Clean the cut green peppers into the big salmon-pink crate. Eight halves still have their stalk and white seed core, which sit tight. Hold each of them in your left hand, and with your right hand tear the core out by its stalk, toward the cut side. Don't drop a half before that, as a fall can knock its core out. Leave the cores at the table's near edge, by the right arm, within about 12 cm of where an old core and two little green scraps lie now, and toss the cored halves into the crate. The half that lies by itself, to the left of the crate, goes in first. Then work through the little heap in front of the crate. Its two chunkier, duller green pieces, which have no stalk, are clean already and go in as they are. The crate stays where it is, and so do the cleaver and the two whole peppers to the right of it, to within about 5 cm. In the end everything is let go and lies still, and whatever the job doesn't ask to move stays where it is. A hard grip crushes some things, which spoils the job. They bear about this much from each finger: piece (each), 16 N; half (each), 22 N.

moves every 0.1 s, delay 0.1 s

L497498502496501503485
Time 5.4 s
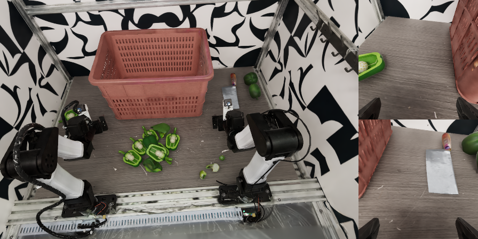C555 R554697396501546589599486506094 L395693387482543589598497522094

L494497503492502506485
L488492507486504510492
L483483512484505514500
L482482512481507515500
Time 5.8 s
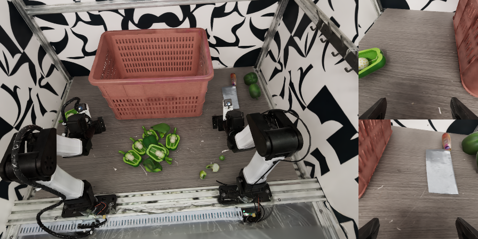C555 R554697396501546589599486506094 L392692389480551583598505520079

L484489507477509516500
L484498501474510515500
L484499499473511515500
L484500499472512514500
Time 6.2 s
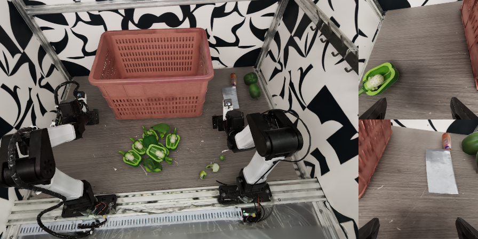C555 R554697396501546589599486506094 L386687393478564574597522510079

L485503498471513514500
L485506497470513513500
L485506495470514512500
L483505496471514511500
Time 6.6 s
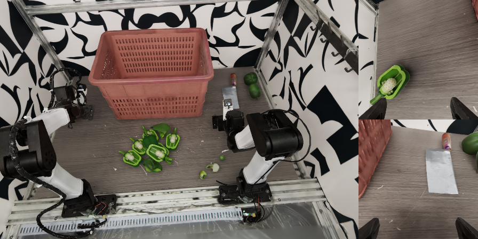C555 R554697396501546589599486506094 L382686396477576561594532494079

L480503496471515510500
L479504497472515508500
L479504496471516507500
L481507495471516506500
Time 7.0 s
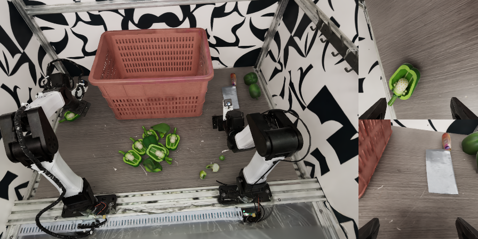C555 R554697396501546589599486506094 L374686399477588541589537471079

L482508493471517505500
L483509492470517504500
L483509490470517503500
L484508490470518502500
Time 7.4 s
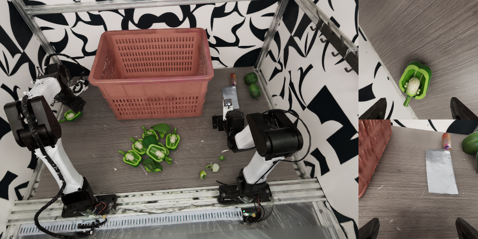C555 R554697396501546589599486506094 L368687403477595523581532450079

L485509487470518500500
L491507483476513499500
L494509480480510498500
L497510478484507498500
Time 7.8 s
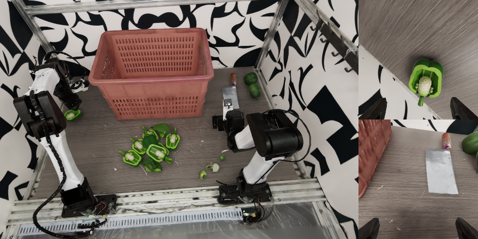C555 R554697396501546589599486506094 L364690404478597507573521435079

L496509485488505498500
L495510489490504498500
L495509491491504498500
L495509492491503499500
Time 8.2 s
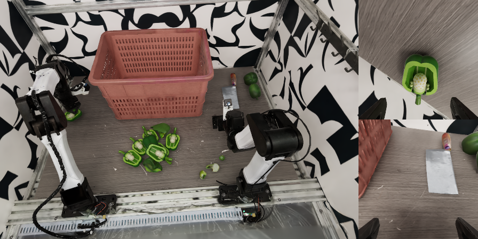C555 R554697396501546589599486506094 L362692402479598501570516431079

L495508492491503499500
L497507491492503499500
L498504490493502498500
L499502489494501498500
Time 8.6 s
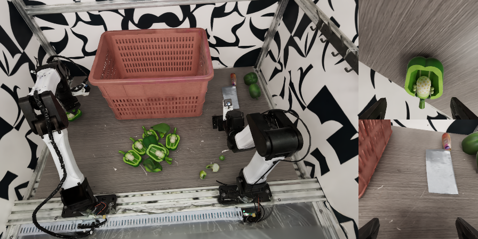C555 R554697396501546589599486506094 L361695403479598499568514428079

L499501490495500498500
L499501491495500498500
L500502491495500498500
L500502492496500499500
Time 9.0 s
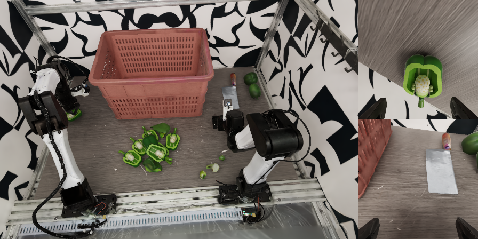C555 R554697396501546589599486506094 L361694403479598497568513428079

L501502493497500499500
L501501496
L501501497
hold
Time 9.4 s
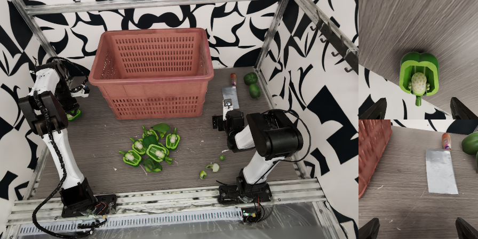C555 R554697396501546589599486506094 L361695401480598495568510428079

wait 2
L499504499499500501500
L498507499499500502500
L498507499499500503500
L498509499498500504500
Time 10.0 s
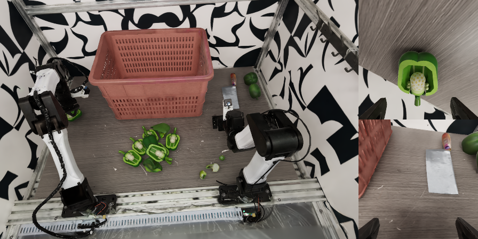C555 R554697396501546589599486506094 L361696400480598493568509427079

L497508501499500505500
L498507502499500504500
L498510502499500504500
L498510502499500504500
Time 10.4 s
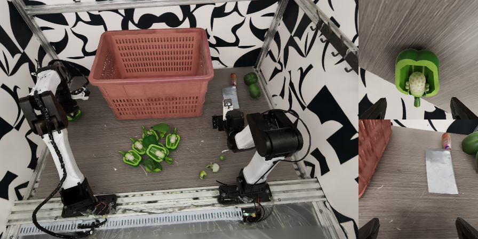C555 R554697396501546589599486506094 L359697399477597492568510427079

L498510501499500504500
L498511501498500504500
L499512501498500505500
L500511502498500505500
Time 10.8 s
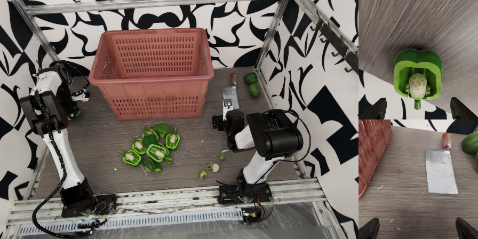C555 R554697396501546589599486506094 L358699399474596490568510427079

L500511502499500504500
L501511503
L501510503
L501510503
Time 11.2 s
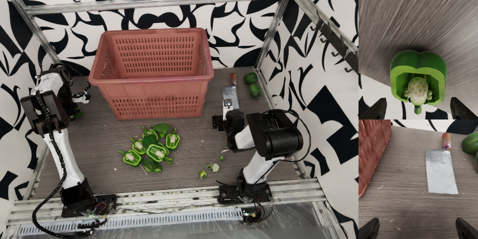C555 R554697396501546589599486506094 L357702398472595488567511427079

L501510503
L501510503
L500511502
L499511502
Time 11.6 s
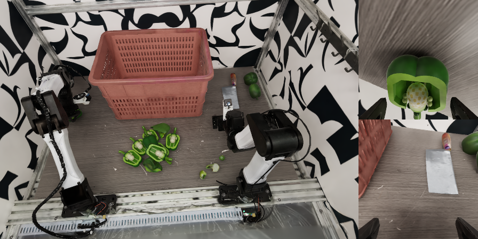C555 R554697396501546589599486506094 L357704398472595488567511427079

L499511502
L499511502
L499512502
L500511501
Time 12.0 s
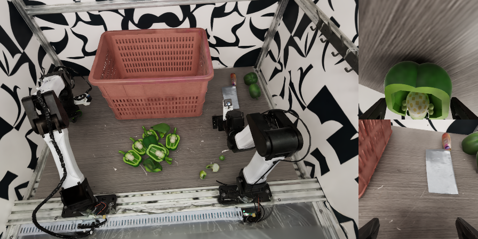C555 R554697396501546589599486506094 L357706398471595489567512427079

L500509501
L499506502
L499504502500500501495
L500504502500500501495
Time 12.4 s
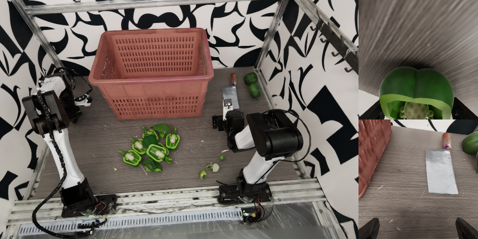C555 R554697396501546589599486506094 L357707398471595489567512427078

L500504502500500501493
L500502502500500501493
L500501501500500501493
L501500501500500500493
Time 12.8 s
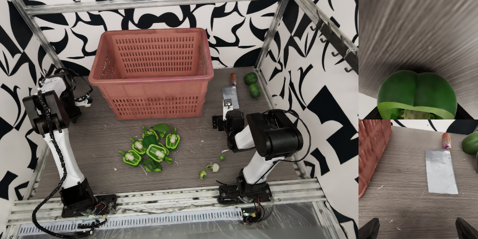C555 R554697396501546589599486506094 L357708398471595488567512427069

L500499501500500500493
L501499500500500500495
L501499500500500500495
hold
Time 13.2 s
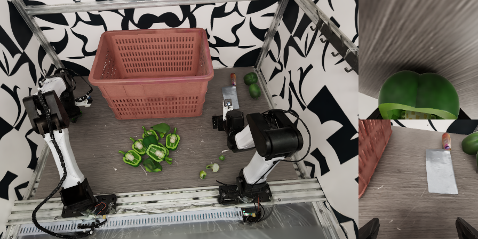C555 R554697396501546589599486506094 L356709398470595488567512427065

L500499500500500500507
hold
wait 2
L501488500
L502476501
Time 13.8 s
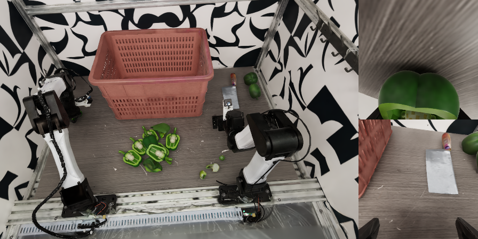C555 R554697396501546589599486506094 L356708398471595488567512427065

L503463497501498499500
L504453495503497499500
L505455491503496498500
L508451482507491497500
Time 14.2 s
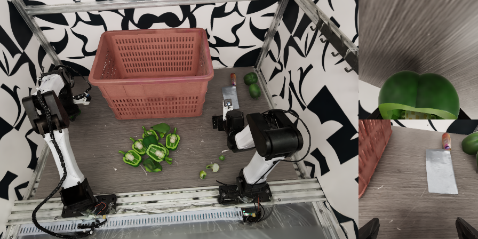C555 R554697396501546589599486506094 L357704397472595485568509427065

L509443476512487496500
L509444475514485495500
L508446473514483494500
L507454472514482493500
